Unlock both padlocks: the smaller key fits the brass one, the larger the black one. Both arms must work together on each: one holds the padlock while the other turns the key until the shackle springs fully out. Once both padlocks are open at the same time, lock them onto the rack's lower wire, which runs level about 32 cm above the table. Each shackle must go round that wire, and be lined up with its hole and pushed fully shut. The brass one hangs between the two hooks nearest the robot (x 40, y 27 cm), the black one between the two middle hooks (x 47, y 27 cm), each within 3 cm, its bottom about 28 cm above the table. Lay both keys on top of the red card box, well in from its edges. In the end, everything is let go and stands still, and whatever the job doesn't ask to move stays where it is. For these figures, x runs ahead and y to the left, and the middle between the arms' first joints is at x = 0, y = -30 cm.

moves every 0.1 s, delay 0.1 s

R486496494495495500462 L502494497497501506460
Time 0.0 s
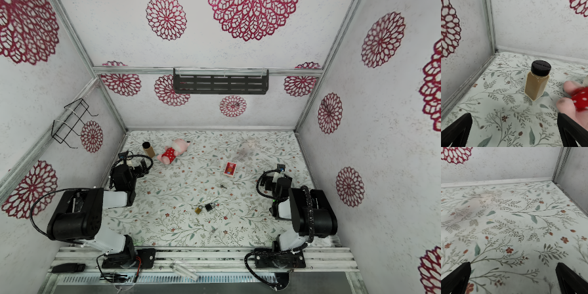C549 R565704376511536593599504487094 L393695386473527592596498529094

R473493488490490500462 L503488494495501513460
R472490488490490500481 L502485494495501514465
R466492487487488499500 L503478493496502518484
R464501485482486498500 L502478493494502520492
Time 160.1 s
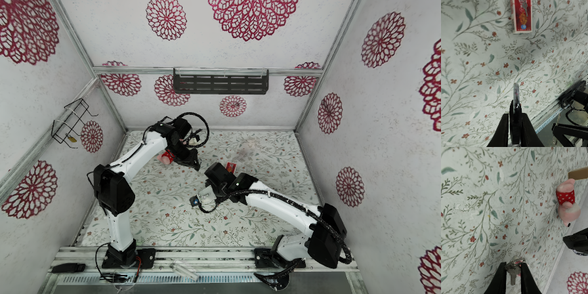C549 R493680341459582540465445576015 L473672363544590500584459466012

R508518512487515500490 L477485542516485506490
R508518512486516500490 L475484544517484507490
R507517510487514500490 L478484540515486506490
R507518511487515500490 L475480542516485506490
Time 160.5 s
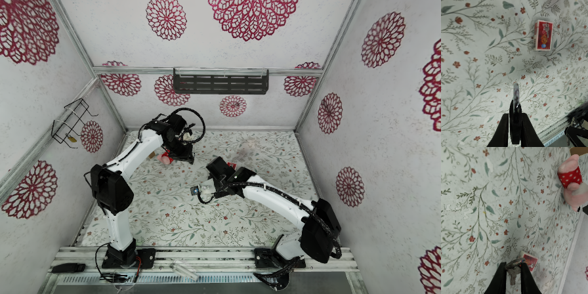C549 R495681346463584540480451585015 L466672372536592513591468474012

R508518511486516500490 L472479544517484506490
R507518509487514500490 L476483539516485506490
R508518510487516500490 L472483540516484506490
R508520510486517500490 L470481541517483507490
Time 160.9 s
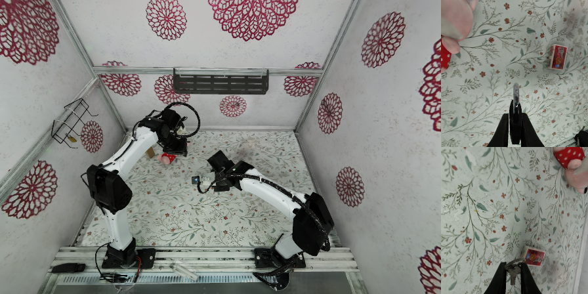C549 R496683351468586539496457590015 L459670380528592526596476485012

R507518508487515500490 L474480538516485505490
R508519510487516500490 L470477539517483506490
R509520510486517501490 L467475540518482506490
R507519508488515500490 L472476536517484505490
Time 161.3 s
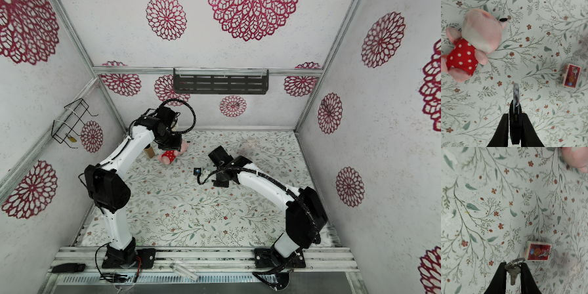C549 R498685356472588538513464592015 L452669388518591537598482496012

R508520509487516500490 L468475537518483505490
R508521510486518500490 L465472538519481506490
R508519508488515500490 L470473534518484505490
R509521509487517500490 L465471534519482506490
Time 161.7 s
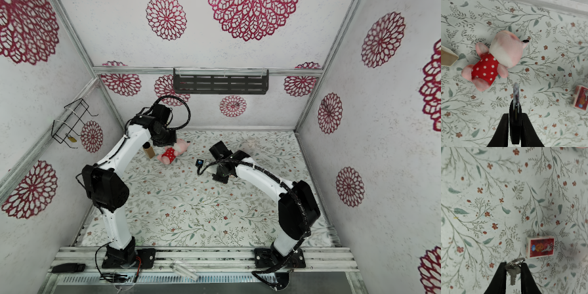C549 R499687362476590537530471591015 L443668395507589546599487510012

R510522509486518501490 L462469534520481506490
R507520507488515500490 L468471530519484505490
R508522508487517500490 L463469529520482505490
R509523508487518500490 L460468528520480506490
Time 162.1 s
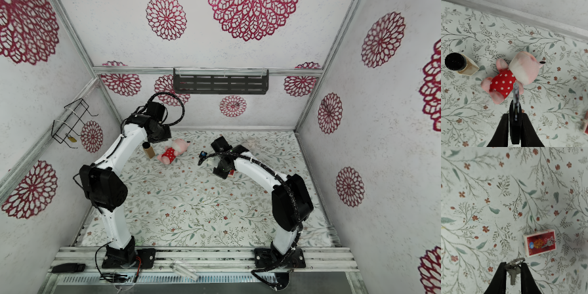C549 R500689367479591535546478586015 L435666401495584554597491523012

R508521506488515500490 L466472523518483505490
R510522508487517500490 L461472523518481506490
R510523509486519500490 L458472522519479506490
R507521506488516500490 L465473519518483506490
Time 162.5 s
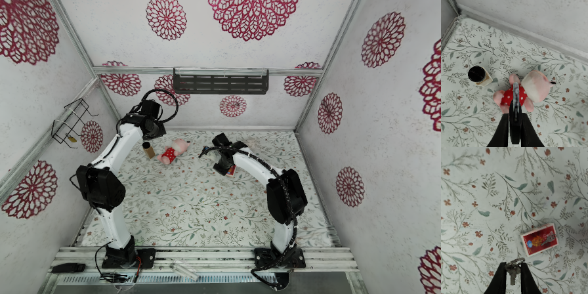C549 R501691372483593532561484578015 L426663407484578560593492536012

R509524507487518500490 L460472517519481506490
R511525507486520500490 L456469516520479507490
R508522505488515500490 L464469515519482506490
R510524506487517500490 L460468514520480506490
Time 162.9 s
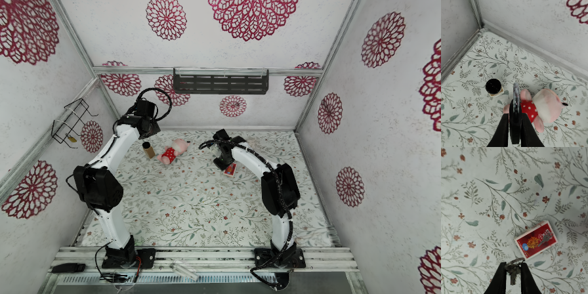C549 R502693379485594530574490566015 L416662410471572563587492549012

R511525506486519500490 L456467512521479506490
R511526512486523501490 L450466510522476507490
R513529513485525501490 L445465507524474508490
R513530511484526501490 L445464504525473508490
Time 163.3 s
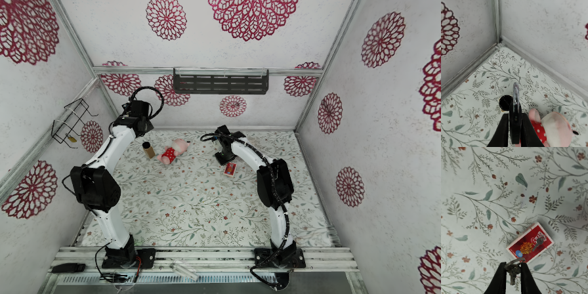C549 R503695386488595528586496550015 L405660413457564564578490562012

R512530510484526500490 L447463501525473508490
R512530509484527500490 L448461499526472508490
R513530508483527500490 L448462495526472508490
R514531508483527500490 L449463490525472509490
